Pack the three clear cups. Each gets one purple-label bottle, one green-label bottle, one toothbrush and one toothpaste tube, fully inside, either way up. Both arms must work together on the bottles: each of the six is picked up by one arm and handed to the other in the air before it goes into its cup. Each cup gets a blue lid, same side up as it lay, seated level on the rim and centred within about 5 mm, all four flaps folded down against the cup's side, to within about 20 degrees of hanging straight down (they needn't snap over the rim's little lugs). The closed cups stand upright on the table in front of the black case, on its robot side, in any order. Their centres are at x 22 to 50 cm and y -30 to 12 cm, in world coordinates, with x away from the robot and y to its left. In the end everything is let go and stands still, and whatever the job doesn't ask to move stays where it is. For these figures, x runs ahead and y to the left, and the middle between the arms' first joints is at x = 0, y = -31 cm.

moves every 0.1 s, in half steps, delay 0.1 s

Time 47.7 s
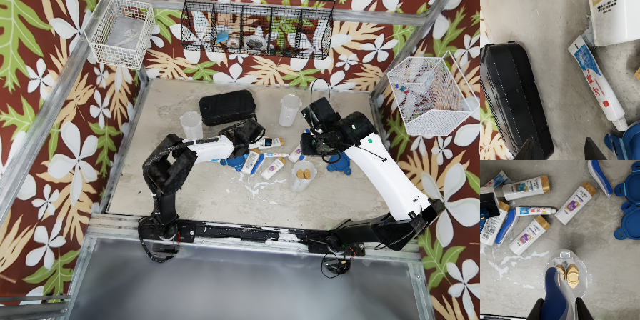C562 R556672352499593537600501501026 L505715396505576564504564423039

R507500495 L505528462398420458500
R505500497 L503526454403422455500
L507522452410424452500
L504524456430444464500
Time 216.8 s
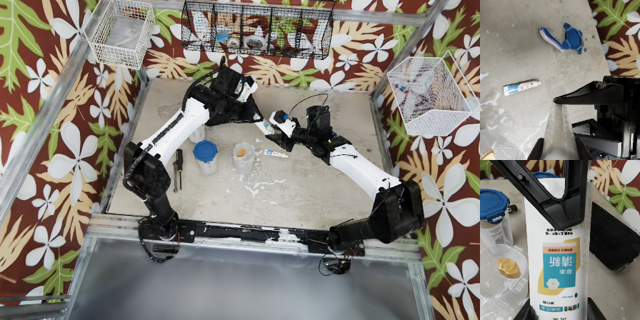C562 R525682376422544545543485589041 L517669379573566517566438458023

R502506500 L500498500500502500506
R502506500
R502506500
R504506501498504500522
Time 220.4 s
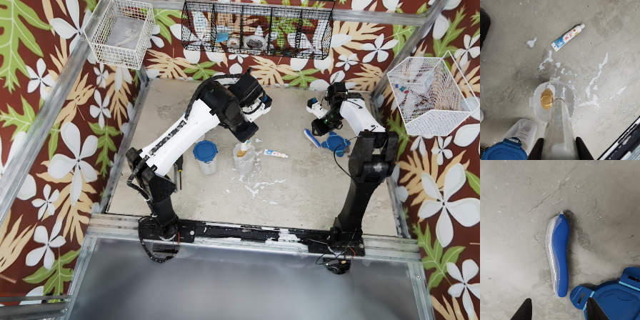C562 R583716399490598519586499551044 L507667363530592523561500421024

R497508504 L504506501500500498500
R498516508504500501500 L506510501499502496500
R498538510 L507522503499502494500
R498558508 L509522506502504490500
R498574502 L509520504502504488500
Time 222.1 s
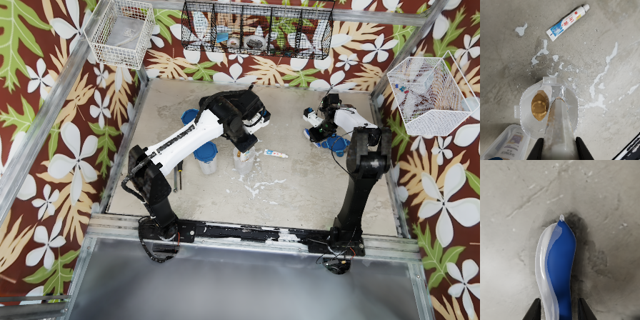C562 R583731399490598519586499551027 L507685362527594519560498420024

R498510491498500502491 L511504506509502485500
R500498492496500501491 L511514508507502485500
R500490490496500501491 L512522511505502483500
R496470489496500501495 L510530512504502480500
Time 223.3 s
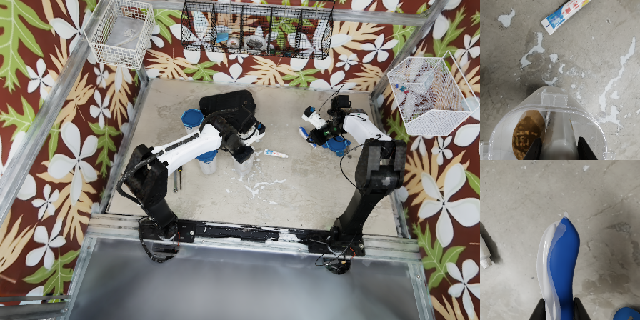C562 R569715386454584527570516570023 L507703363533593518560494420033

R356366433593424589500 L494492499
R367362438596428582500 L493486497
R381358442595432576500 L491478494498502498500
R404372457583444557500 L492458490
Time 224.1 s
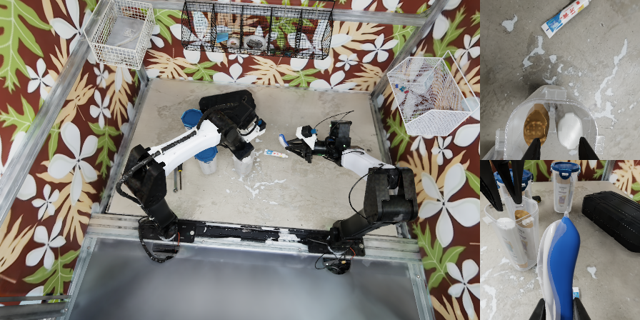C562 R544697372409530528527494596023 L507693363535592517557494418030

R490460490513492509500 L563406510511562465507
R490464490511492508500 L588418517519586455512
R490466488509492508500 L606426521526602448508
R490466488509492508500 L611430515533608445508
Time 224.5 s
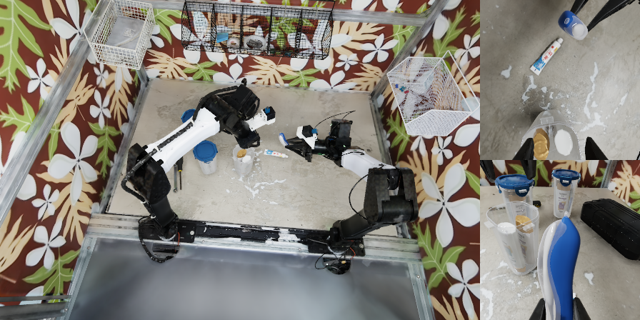C562 R543696372408529528527492596023 L518682367554584509527493404043

R492468488509492506500 L612426511540606442500
R492472490507494505500 L589438505534582452500
R493480493506496503500 L565450500526560462500
R496490497 L536462495515538474500
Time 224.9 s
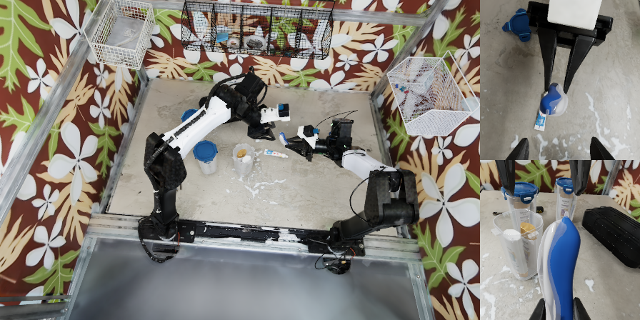C562 R542693371407525526524489596023 L532676370570571494486505401047

L521468496510524482500
L511474494505514487500
L507478495502510488500
L507480497500508490500
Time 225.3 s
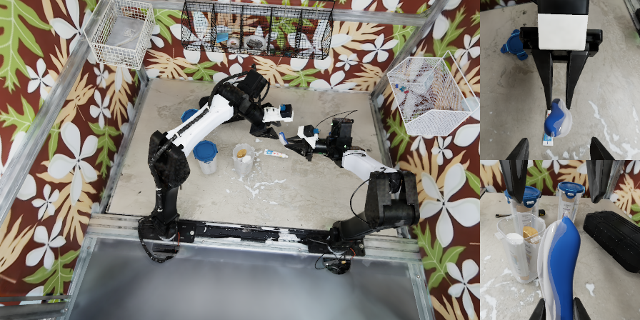C562 R542692370407525526523489597023 L533675370573568491479510403047

L507480497500506490500
L504482499500504492500
L502490500
L502492502
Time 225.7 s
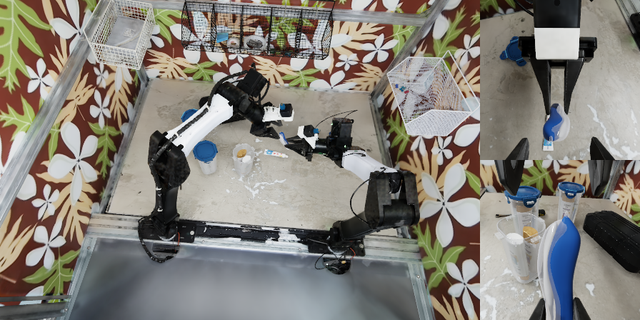C562 R542692370407525526523489597023 L534673369574566489477510403047

L502496502
hold
hold
hold
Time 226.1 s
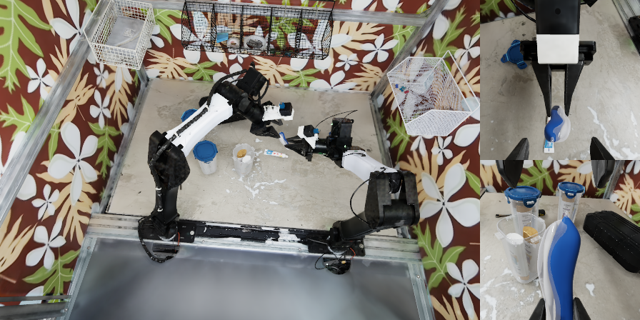C562 R542692370407525526523489597023 L534672369575565489477510403047

L505512505502498500500
L511522508
L519540506
L524562501
L523564496497498506500
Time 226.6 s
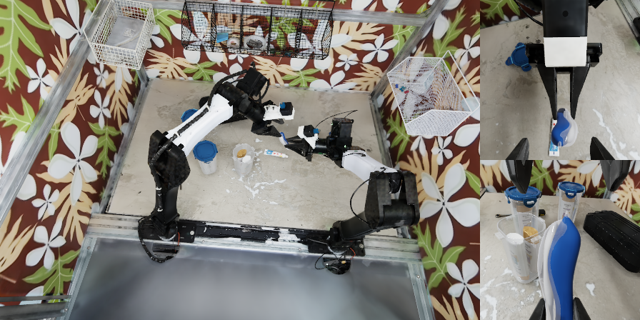C562 R542692370407525525523489597023 L536675371577563490477513403047

L521554496497498506500
L515532495499498506495
L507522493499498506495
L503520494499498506491
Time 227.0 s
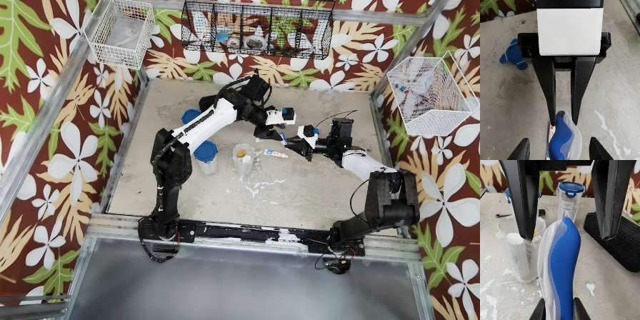C562 R542692370407525525523489597023 L538679371576564489477511403044

L501520494499498506491
L501520494499498506491
L502520492498498508491
L500522492498498508491
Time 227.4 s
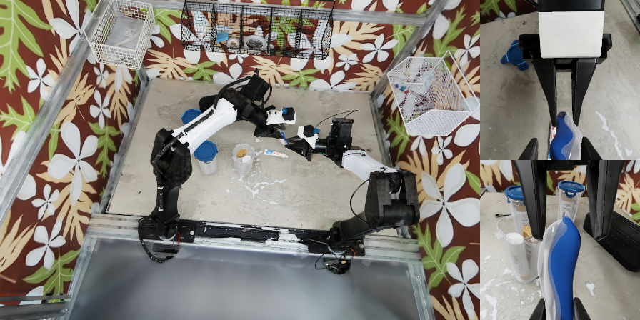C562 R542692371407525526524489596023 L538680371576563489476512404030

L499518494499498506491
L498514498499498506491
R498496498 L498508500499498504491
R498494500 L498508500499498504495
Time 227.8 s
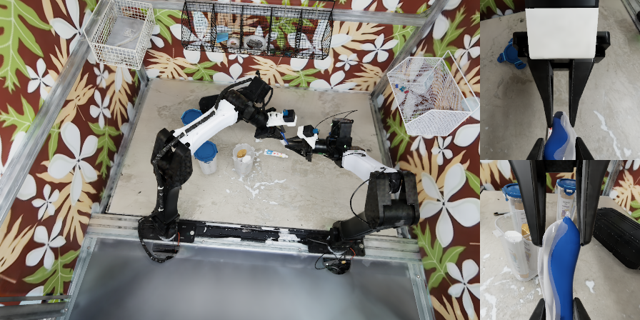C562 R542693371407526526524490596023 L538681370576564489476511404024

R498494500 L498508500499498504495
R498494500 L498506500499498504495
R498494500 L498506498499498504506
R498494500 L498506498
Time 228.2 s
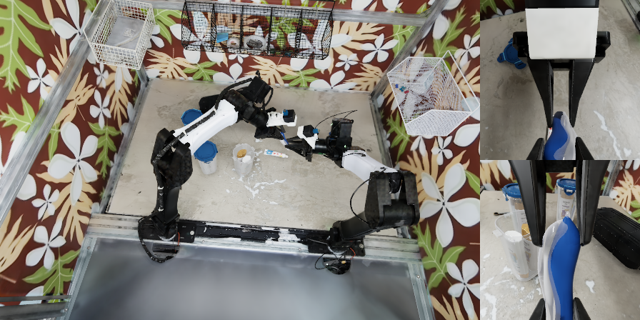C562 R542693371407526526524490596023 L538681370576564489476511403024

R498494500 L498506498
R498494500 L498506498
R498494500 L498506498
R498494500 L498504498
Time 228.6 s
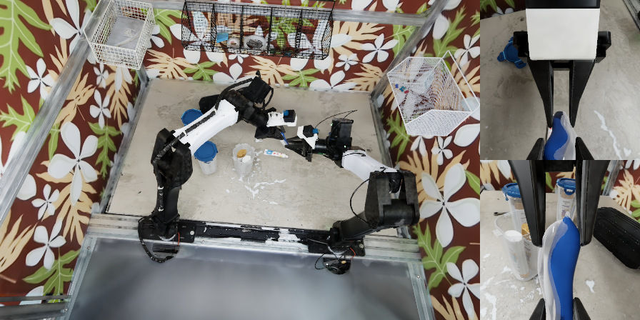C562 R542693371407526526524490596023 L539681370575565490477511403024

R498494500 L496504497
R500494500 L496504497
R500494500 L496504497
R498494500 L498504498
R498494500502498502522 L498504498
R500494500502498502522 L496504497
R501500496500498500513
R503514494494502497500 L507476507502502490500
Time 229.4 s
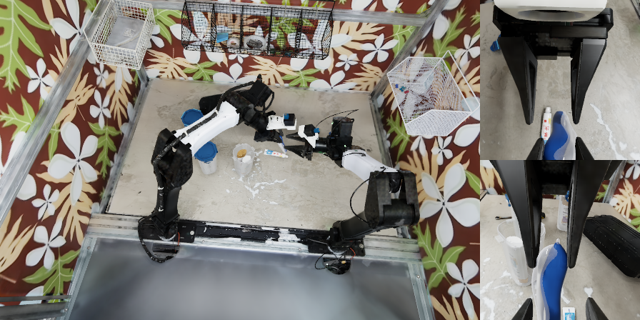C562 R542690371406522524522487597043 L537685369571569489478508403024

R514518489493502495500 L508472510502502488500
R525518487493502493500 L511472508502504488500
R546520484489506486500 L509474506502502490500
R566522486486510477500 L505480505500500492500
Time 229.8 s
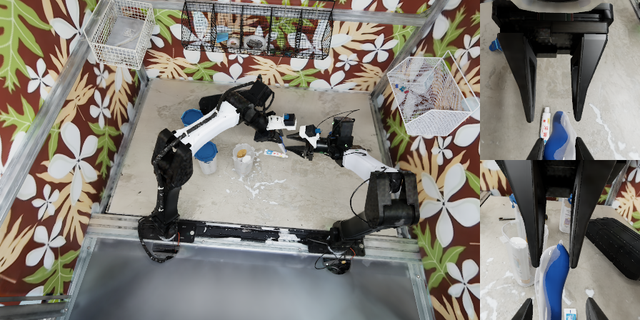C562 R544690370406523524521486597043 L538683369573568489477509403024

R561542491470512455500 L487488502493488503500
R548566493453514436500 L471490501486476511500
R529602499436518410500 L439476500479452526500
R520638502419524391500 L409460499476432538500
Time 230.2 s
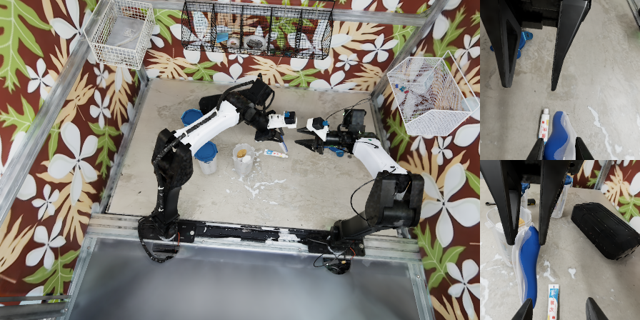C562 R551687376414542530526486595043 L536685369570570490484501401024

R520658502416528376500 L382434500479410545500
R534658503418532364500 L365416500483396548500
R551646502431534362500 L363428502489394549500
R564632498441532364500 L365454500490398551500
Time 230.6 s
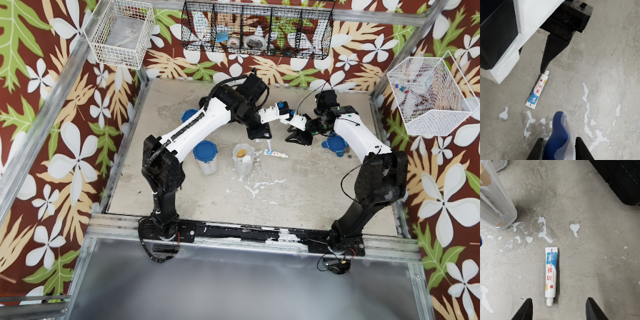C562 R544703385450585517531499595043 L522674370555583510528493404024

R566606486454524389500 L393484497494422544500
R563580482466516412500 L420498493497446536500
R563552467473510438500 L447498492502468523500
R557532466480506455500 L464490495504482513500
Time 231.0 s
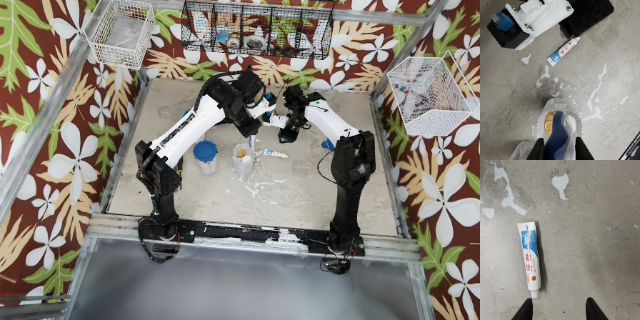C562 R545713389483598510538497593043 L511673370536591519555496416024

R550524461480502468500 L476486499507488507500
R542524463481500472500 L480484498507492505500
R537524464482498476500 L484482499507496503500
R535526466482498476500 L486482497506496501500
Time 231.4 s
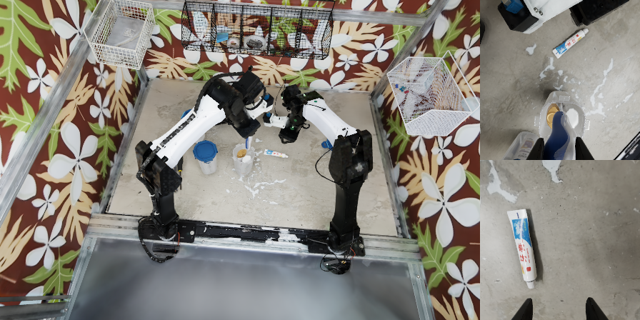C562 R548714389491599508540496591043 L509674369531593520559498420024

R531526467483498480500 L488482498506498501500
R524520472487498485500 L493482497
R516510479492498490500 L496488497
R509506485493498495500
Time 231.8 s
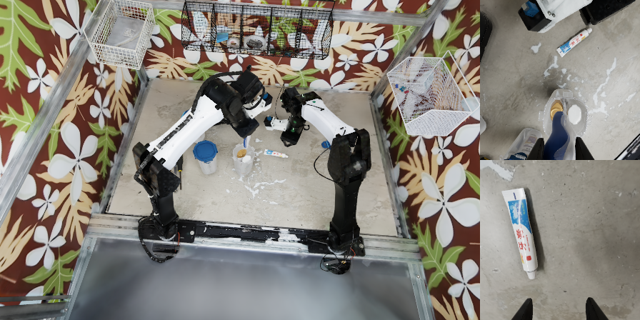C562 R551716386498600503540498592043 L508671369530592523560500420024

R504504489
R501502494 L500504502
L502504500
L502504502
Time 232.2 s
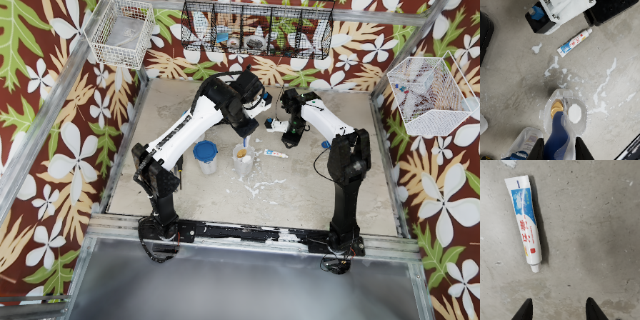C562 R552716385501600501540499592043 L507671369530592523560500420024

L502504502
L502504500
L502504502
L500504502
L502504502
L500504502
L504506503502506498500
L507508503507510497500
L508518500509516498500
L509520496511520496500
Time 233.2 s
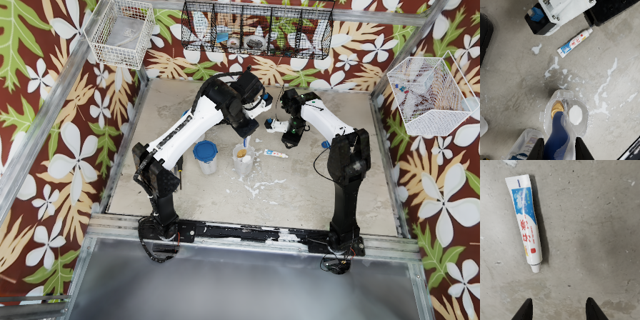C562 R552717385501600501539499592043 L508673369530593523558501419024

L507522497511516494500
L509522498511514494500
L508522500507510493500
L510518500505506495500
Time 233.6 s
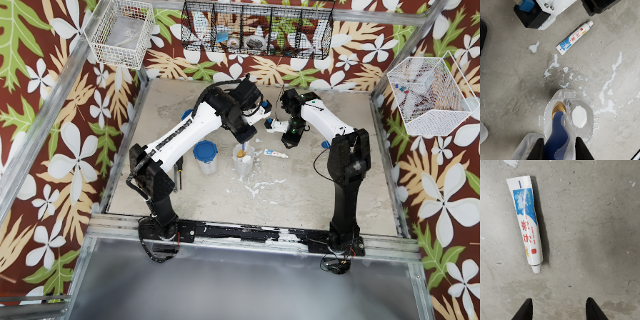C562 R552717384500600500539500592043 L507679368531592523554503416024

L514510501505504495500
L516504501503504494500
L518504499
L520504500
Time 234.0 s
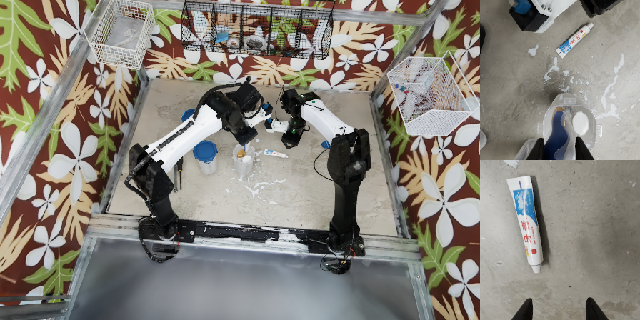C562 R552717384500600500539500592043 L508680369532591525553504415024

L520508502
L520512504502502498500
R488500498502496500500 L519522508
R479500494502494500500 L517530507503502496500
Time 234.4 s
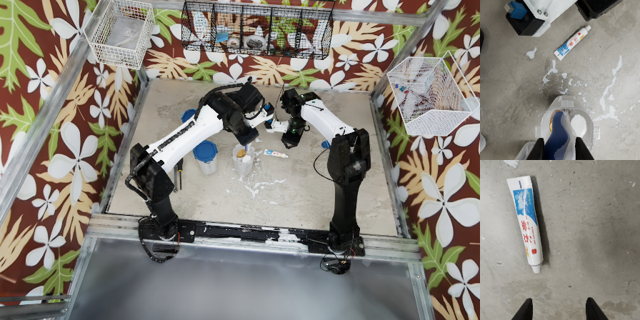C562 R552717385500600501539499592043 L510680369534591525552504415024

R460500484502488500500 L509544504
R446500475500484500500 L506548503
R448500476500484500495 L503546505
R459500478500488500495 L501544506507500497500
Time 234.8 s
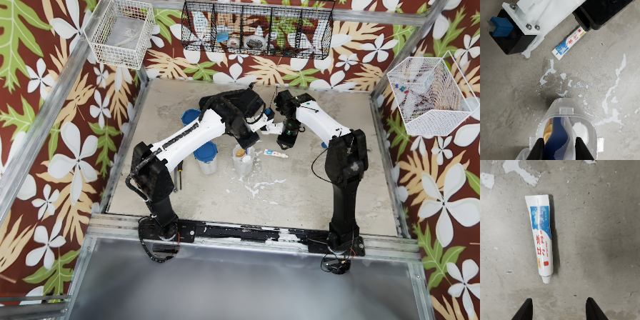C562 R544717382500600501532499595042 L510689369532592523552504415024

R480500488500494500500 L497546504507500495500
R495500495 L498544502509500496500
R501500496 L500538502509500496500
L501534504509500498500
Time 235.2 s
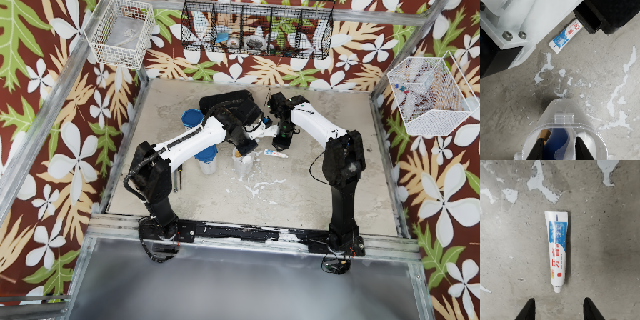C562 R541717381499600501530499596039 L509698368531592523552504415024

L501522504507500497500
R501500496 L500516500
R501500496 L498508500504502499514
L498502498504502499506
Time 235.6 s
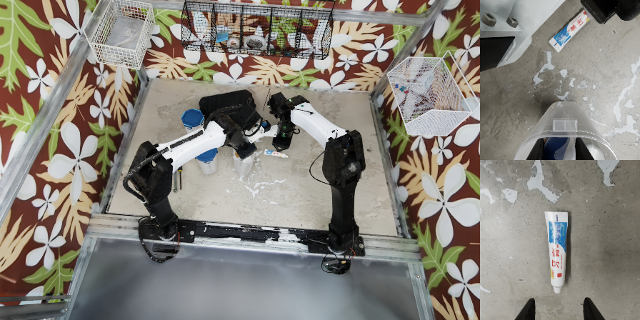C562 R542717381499600501530499596039 L509702368531592524552505415028

hold
L498498498502502498500
R498496500 L497490495
R498496500 L495482493500502500500
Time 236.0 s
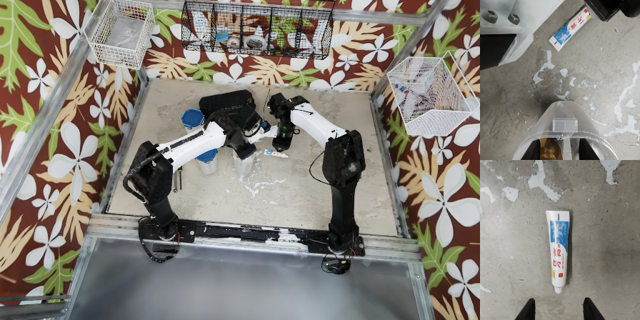C562 R542717381500600501530499596039 L509703368531592524552505415030

L493458495502500502500
L492434498
L498402502520502500500
R500496500 L496388499533504500500
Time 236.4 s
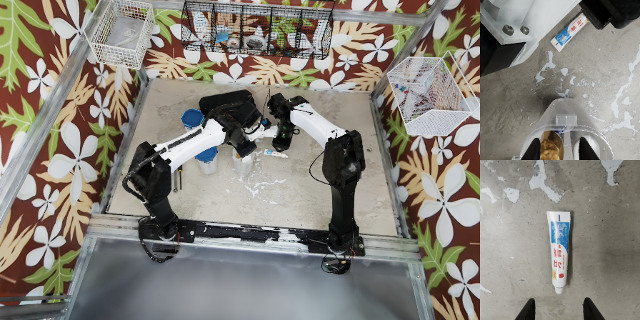C562 R541717380500600501529499596039 L509695369531591526553506415030

L493368474563510500500
L495346462588512497500
R500496500 L490340449607510496500
R500496500 L482344454615502496500
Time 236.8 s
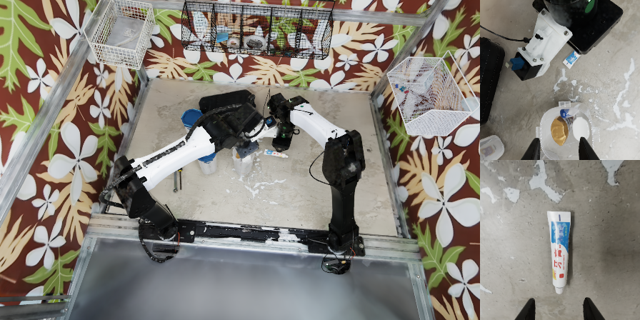C562 R541717380500600501529499596039 L510673359538576553545535418030

R502496502 L483390474592494497500
R502496502 L486426489570488497500
R502496502 L490456510541486498500
R500496502 L491476517525488499500
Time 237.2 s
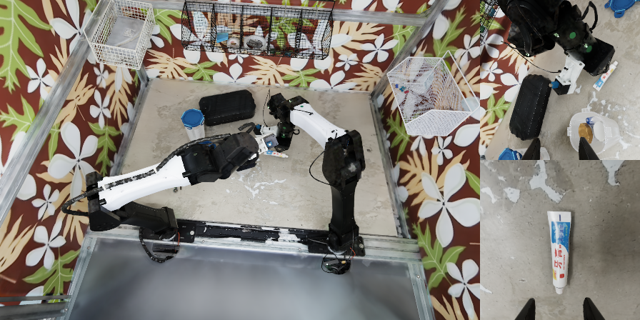C562 R541717380500600501529500596039 L509661353541550576543563435030

R500496502 L493482515515492499500
R500496502 L496488509511494498500
R500496502 L497494506507496497500
R502496502 L499496504507496497500
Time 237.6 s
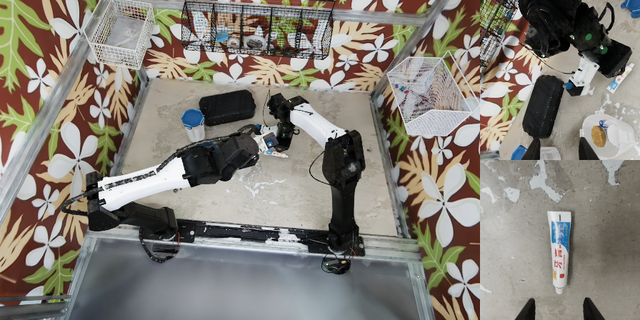C562 R541717380500600501529500596039 L508659355538547580545566440030

hold
L500496500
L500494500
hold
